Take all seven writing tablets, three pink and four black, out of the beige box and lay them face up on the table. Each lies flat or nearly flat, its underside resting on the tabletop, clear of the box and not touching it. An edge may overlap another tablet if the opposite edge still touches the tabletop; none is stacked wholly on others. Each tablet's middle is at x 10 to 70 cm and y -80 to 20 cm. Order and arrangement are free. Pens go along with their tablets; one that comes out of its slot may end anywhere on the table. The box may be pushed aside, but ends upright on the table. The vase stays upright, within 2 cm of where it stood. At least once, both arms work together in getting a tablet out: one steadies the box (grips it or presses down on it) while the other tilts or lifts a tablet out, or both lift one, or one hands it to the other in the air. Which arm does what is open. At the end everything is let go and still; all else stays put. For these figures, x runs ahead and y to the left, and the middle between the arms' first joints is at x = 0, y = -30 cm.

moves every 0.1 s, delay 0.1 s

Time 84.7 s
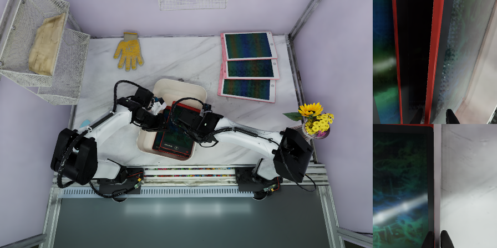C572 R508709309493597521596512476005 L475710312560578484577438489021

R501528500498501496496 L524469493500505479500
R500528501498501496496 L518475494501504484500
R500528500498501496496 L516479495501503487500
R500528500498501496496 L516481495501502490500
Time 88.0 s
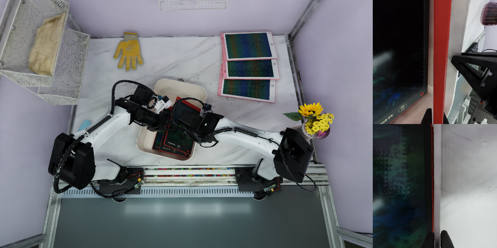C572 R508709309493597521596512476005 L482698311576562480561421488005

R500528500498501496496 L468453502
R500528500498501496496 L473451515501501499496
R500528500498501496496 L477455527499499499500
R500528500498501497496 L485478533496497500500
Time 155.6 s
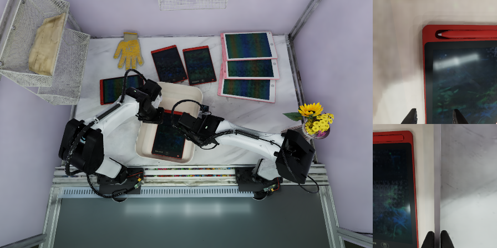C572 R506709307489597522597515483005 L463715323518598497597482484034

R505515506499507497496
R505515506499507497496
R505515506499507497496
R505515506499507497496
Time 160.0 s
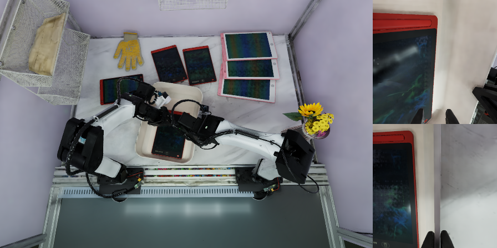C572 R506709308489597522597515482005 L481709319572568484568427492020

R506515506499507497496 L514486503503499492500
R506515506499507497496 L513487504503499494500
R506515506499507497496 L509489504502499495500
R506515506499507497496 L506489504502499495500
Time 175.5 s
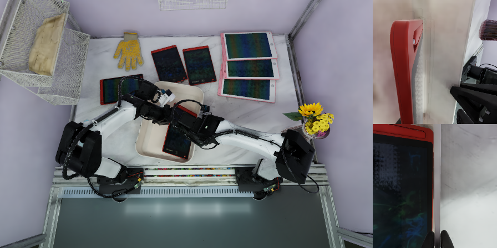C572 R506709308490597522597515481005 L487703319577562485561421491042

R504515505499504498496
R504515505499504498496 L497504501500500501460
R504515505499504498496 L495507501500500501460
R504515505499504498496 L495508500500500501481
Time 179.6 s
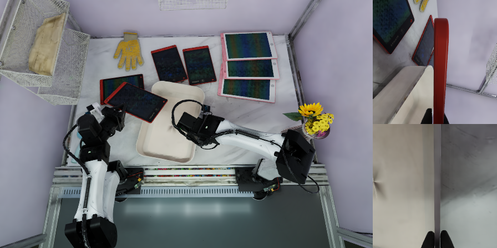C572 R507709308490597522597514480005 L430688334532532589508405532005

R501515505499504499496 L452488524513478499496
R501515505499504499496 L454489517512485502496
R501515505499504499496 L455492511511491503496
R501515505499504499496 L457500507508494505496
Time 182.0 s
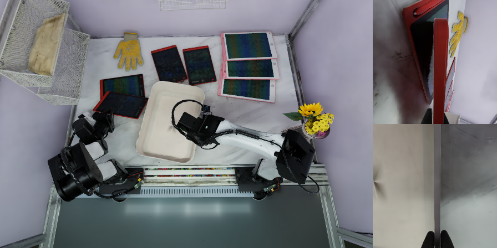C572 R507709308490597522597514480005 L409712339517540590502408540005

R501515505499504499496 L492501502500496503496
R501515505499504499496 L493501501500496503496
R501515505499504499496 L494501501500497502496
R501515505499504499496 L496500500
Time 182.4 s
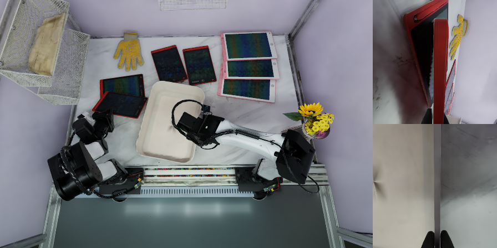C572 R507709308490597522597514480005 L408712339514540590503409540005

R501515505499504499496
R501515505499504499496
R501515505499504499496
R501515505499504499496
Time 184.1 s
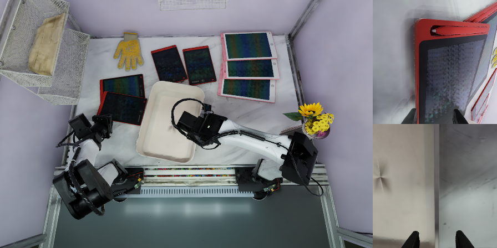C572 R507701306490597522597515480034 L405719329509571569508430571034

R508461491 L501468486495502500500
R508474494 L502468488495502499500
R508484496 L505474487495502497500
R505486499 L507482487494501496500
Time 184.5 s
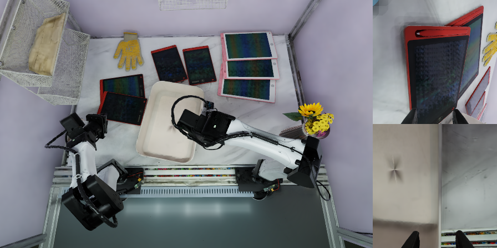C572 R508690303489597522597515480034 L404708327507572569511431571034

R501487500 L507486488495501496500
R499488502 L506486491496501497500
R498489502503500502500 L505486493497501497500
R498489503503500502500 L504486495498501498500
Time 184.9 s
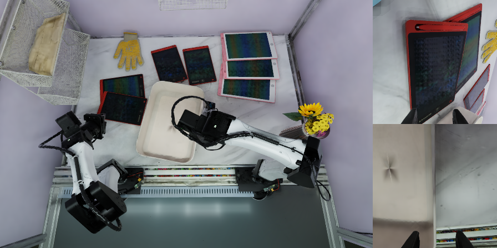C572 R510690303492597521597513479034 L405704325508574566510433574034

R497489503503500502500 L503487495
R498490503502500502500 L503487496
R499494502 L502486496
R500497501 L502487497
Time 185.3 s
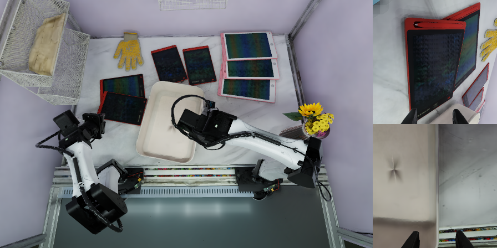C572 R509687303490597523597515480034 L405702324509575565509434575034

L502490497
L502493497
L502494498
L502493498
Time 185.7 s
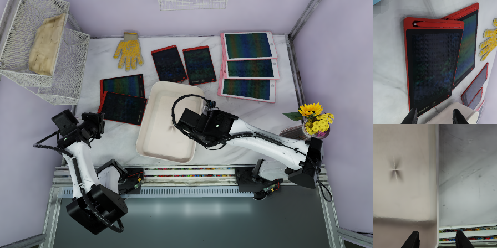C572 R509687303490597523597515480034 L405700324509575565509434575034

L502493499
L501494499
L501497499
hold
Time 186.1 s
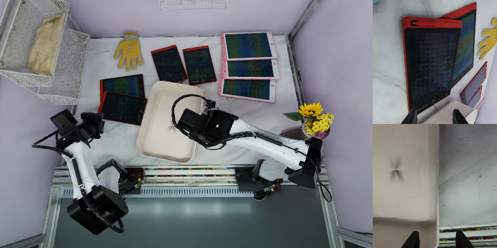C572 R509687303490597523597515480034 L405699324510575565509434575034

hold
hold
hold
hold
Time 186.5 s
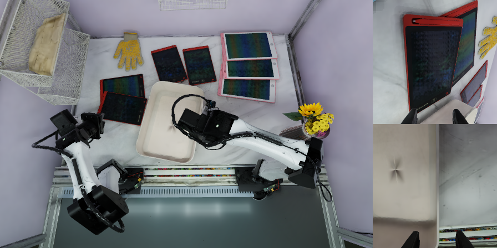C572 R509687303490597523597515480034 L405699323510575565509434575034

hold
hold
hold
hold
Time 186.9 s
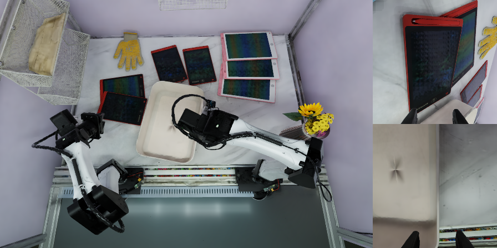C572 R509687303490597523597515480034 L405699323510575565509434575034

hold
hold
hold
hold
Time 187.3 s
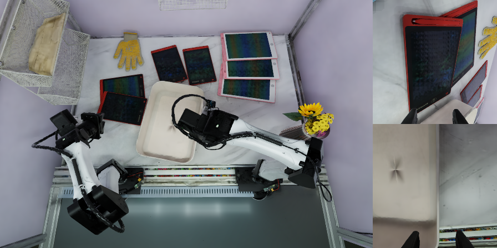C572 R509687303490597523597515480034 L405699323510575565509434575034

hold
hold
hold
hold
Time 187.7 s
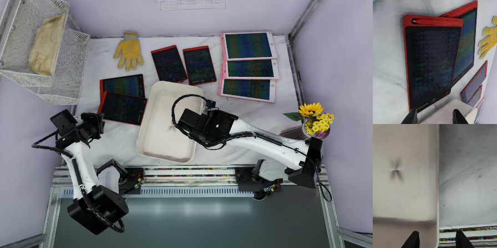C572 R509687303490597523597515480034 L405699323510575565509434575034

done
